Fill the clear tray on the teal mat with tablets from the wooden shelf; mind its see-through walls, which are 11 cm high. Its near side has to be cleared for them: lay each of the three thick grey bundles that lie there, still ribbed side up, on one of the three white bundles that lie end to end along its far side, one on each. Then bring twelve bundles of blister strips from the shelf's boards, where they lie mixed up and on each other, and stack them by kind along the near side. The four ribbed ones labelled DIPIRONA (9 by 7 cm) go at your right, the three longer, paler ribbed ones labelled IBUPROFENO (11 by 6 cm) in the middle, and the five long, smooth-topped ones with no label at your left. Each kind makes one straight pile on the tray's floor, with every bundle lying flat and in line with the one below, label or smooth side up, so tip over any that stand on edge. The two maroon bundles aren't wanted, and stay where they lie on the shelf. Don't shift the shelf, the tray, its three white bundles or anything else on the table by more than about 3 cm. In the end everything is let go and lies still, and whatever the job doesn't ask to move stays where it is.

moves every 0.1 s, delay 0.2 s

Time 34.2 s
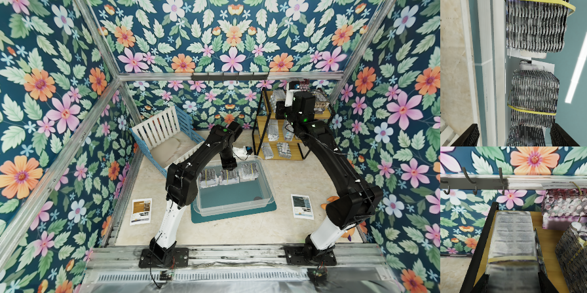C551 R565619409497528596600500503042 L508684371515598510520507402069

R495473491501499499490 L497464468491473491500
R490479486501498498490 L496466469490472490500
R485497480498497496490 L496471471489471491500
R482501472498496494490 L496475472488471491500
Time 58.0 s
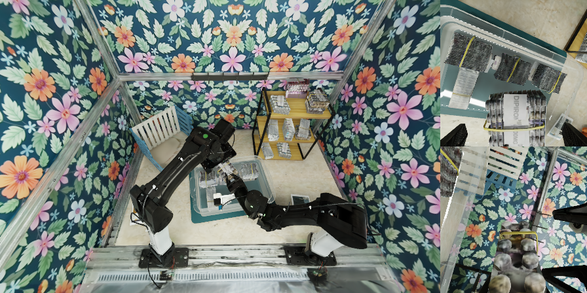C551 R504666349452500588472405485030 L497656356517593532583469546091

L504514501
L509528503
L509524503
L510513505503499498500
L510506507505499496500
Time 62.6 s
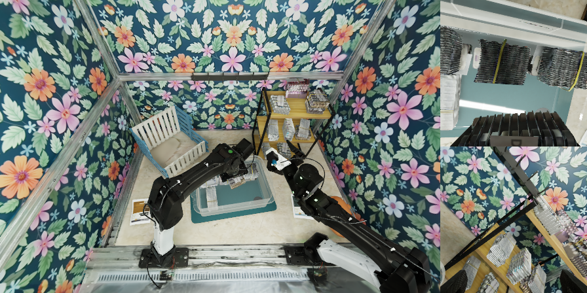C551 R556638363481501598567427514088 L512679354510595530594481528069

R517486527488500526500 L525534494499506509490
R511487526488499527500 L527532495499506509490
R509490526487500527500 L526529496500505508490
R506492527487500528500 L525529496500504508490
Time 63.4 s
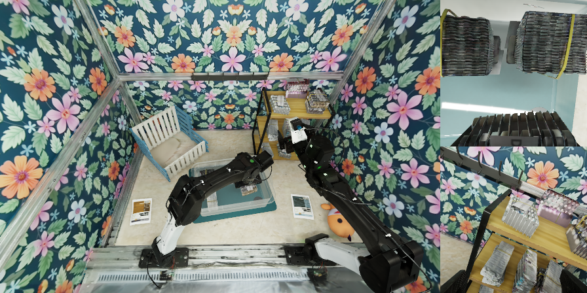C551 R568625381487508599595471514088 L529690350504595531598490517069

R501502525489504521500 L509535495499500509490
R501505521490503517500 L504532497499500508490
R500507518492502511500 L501530499499500506490
R499507515494501507500 L500528499499500505490
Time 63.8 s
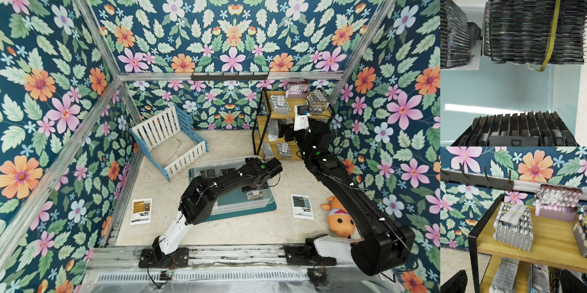C551 R569622389490513599599493511088 L535697349500595531599495516069

R498507514495500504500 L499528499499500505490
R498506513496499502500 L498531498499500505490
R498505512497499501500 L496533497498500506490
R498505512497499501500 L496535497498500506490
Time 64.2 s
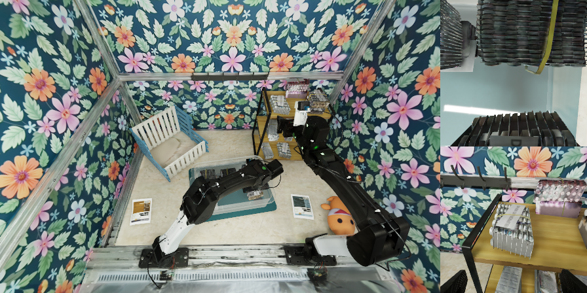C551 R569623393490515598600499510088 L536698349500595532599494516069

R497504512497499501500 L497533497498500506490
R497503510 L497531497498500506490
R498503507 L496528496498500506490
R498504504 L495526496498500506490
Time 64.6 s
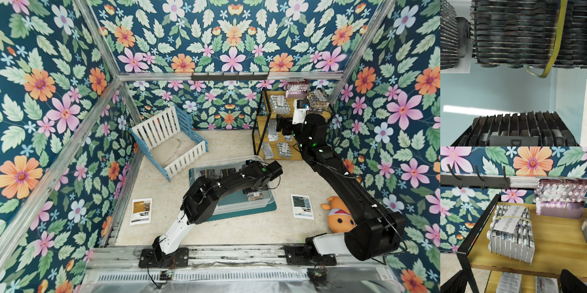C551 R569623395491516598600499510088 L536701349500595532599495516069

R498504504 L495525496498501506490
R498504504 L495524496498501506490
R498504504 L495524496498501506490
R498504504 L495521496498501505490
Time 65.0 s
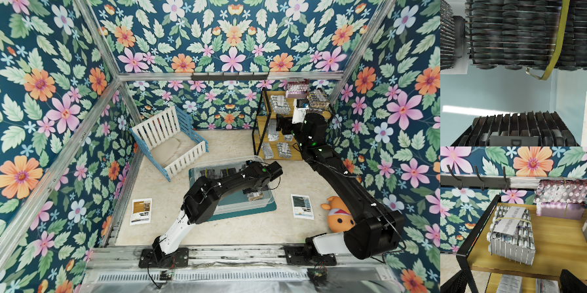C551 R569623396490516598600499510088 L536703349499595532599495517069

R499504502 L497513497499501503490
R500503501 L499504499
L501498501
L500498501
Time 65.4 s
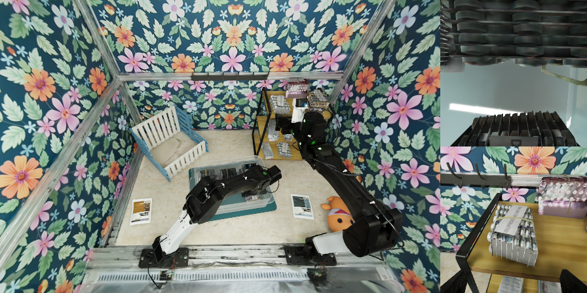C551 R568624396490518598599500511088 L534708348495595530599500516069

L500498500
L499498500
L499498500
L499498500
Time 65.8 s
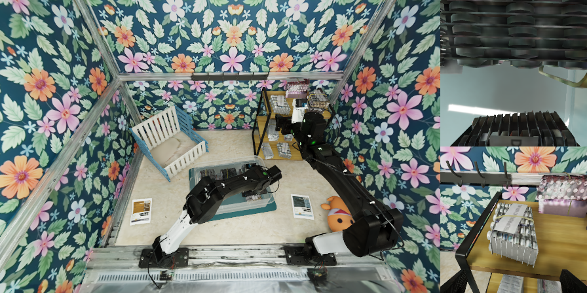C551 R568624396489518598599500511088 L534709348495595530599500516069

L499498500
L500498500
L500498500
L500497500
L500497500
R499500506501499500500 L500501500
R499500512501497500500 L500505500
R498500522 L500507500
R496498526 L501506501
R495496520 L502503502
R495495517503499500487 L503502502
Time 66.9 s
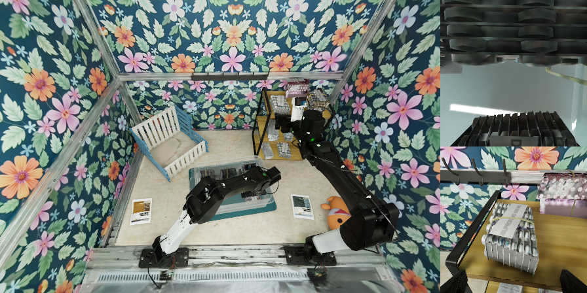C551 R568626402488520597599501512088 L534711348494595530599501516069

R497493514503499500487 L502502501
R498491515503500500492 L501502501
R498494514 L501502501
R499496512
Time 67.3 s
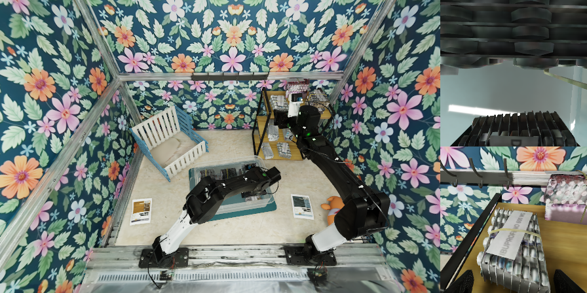C551 R567626408488519597599501513076 L534711348495595530599500516069

R499498510
R499498510 L500502500
R499497508 L500502500
R501499506 L499502500
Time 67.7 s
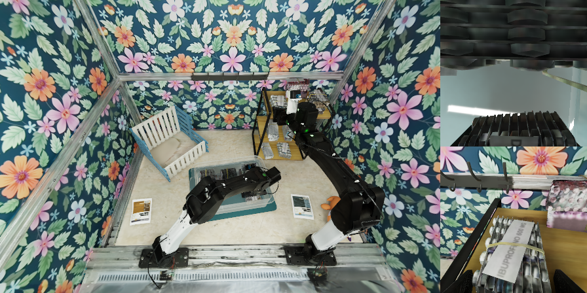C551 R567626411488519597599501512076 L535711348496595531599499516069

R503501503
R502501501 L500502500500499501514
L500501500500499501510
L500501500500499501508
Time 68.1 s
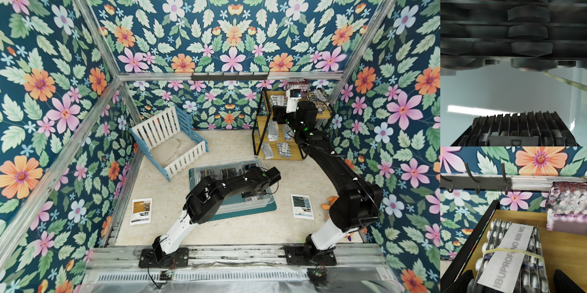C551 R567626412488519598599501512076 L534711348496595530599500516070

hold
hold
R499502501
R500503501
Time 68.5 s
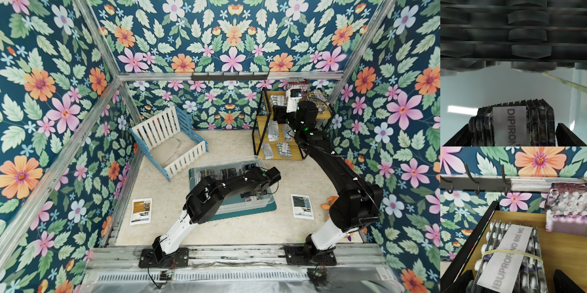C551 R567625413488518598599501512076 L535711349496595531599499516079

R500504500
R500504500
R500504500
hold
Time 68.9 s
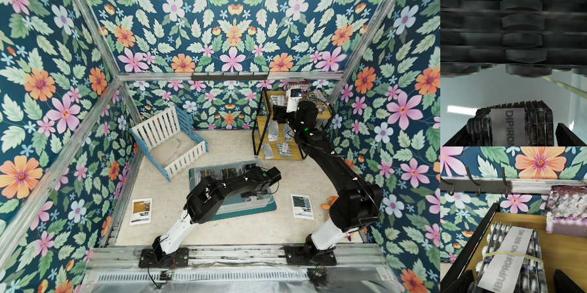C551 R567625413488517598599501512076 L535711349495595531599500516079

hold
hold
hold
R500500500500500499466 L500484500
R500500500500500499466 L499470500
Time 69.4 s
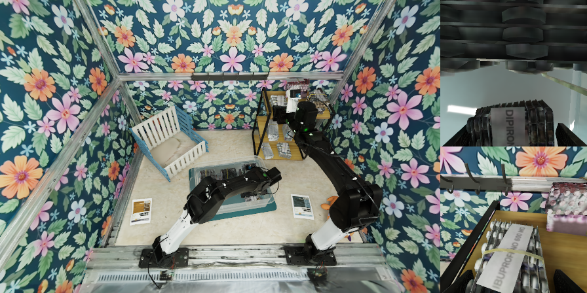C551 R567626413488518598599501512076 L535711349495595531599500516079

R501500500500500500482 L499466500
R500500500500500500487 L497462498
R501500500500500500487 L494459496
R501500500500500500487 L494468496
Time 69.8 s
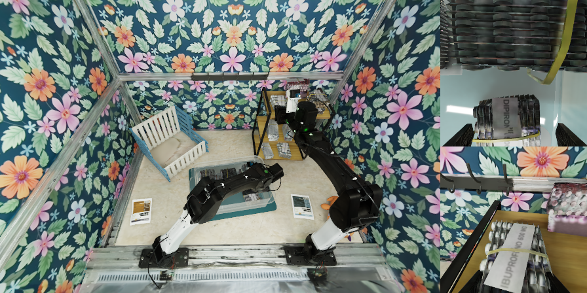C551 R567626413487518598599500513056 L536703349496595532599498516079

L488469497498499500500
L480470498497498500500
R501489499 L476461500498496497509
R501478498 L477450502499495492509
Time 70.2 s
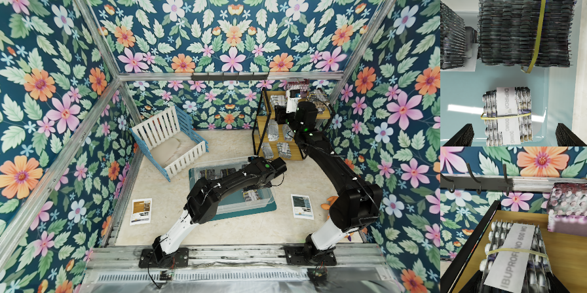C551 R567626413487518598599500513056 L535694349495595531599500516079

R501475483501501499490 L475445503500494489505
R501474468503501498490 L476445503500494487500
R501477462503502498490 L480456500500495489500
R501477454505502497490 L481466498499496490500
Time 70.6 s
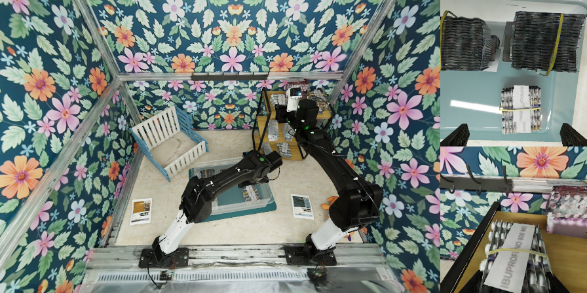C551 R568625411488520597599499513056 L529682351498595531597494522087

R498477451506501497490 L481473497498496492500
R498484448506501496490 L480473498498496491500
R499484460506502497490 L484476499499496492500
R496487462506501497490 L483474498499496491500
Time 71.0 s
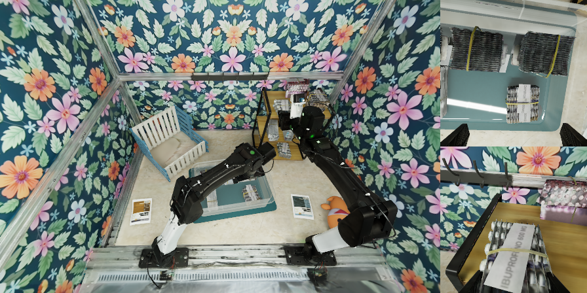C551 R568624397489520597599495512056 L524675352503595531596489526087

R492491461506501496490 L483473498499496491500
R489496455506500496490 L480472498499496490500
R491491464507500497490 L483475498500497491500
R488496468506499496490 L483475497500497491500
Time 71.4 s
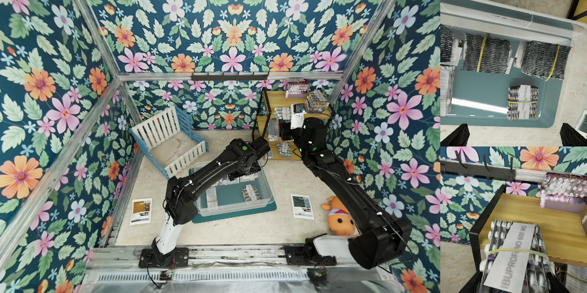C551 R565626386490519598599490512056 L519669353506595532594483530087

R484501471505499496490 L484475497500497490500
R478505467505498496490 L482475498500496490500
R484495473507499498490 L484478499500497491500
R485492476508499498490 L485477499501497491500
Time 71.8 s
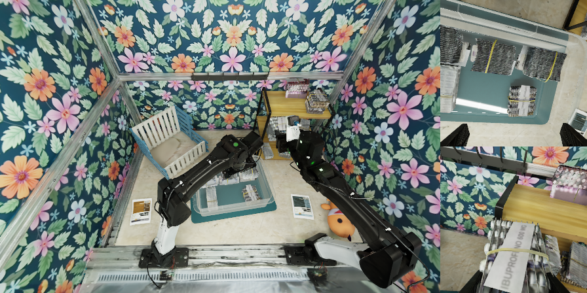C551 R559633376487521597597484517056 L514664353510594533592478534087

R483493478509499498490 L486478498501497490500
R476499475508497497490 L483477498501496490500
R481496480507498499490 L487478499501497490500
R482495483508498499490 L488477499502498490500
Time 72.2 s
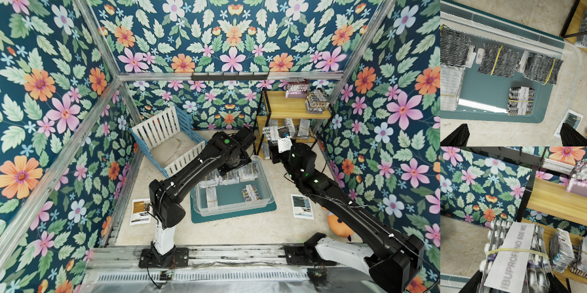C551 R551638369483521596595478522056 L510659354513593534589474538087

R481494483508498500490 L489479499501498490500
R474499480508496499490 L487479499502497490500
R480495484507497500490 L489481499502498491500
R480496486507497500490 L491482498502498491500
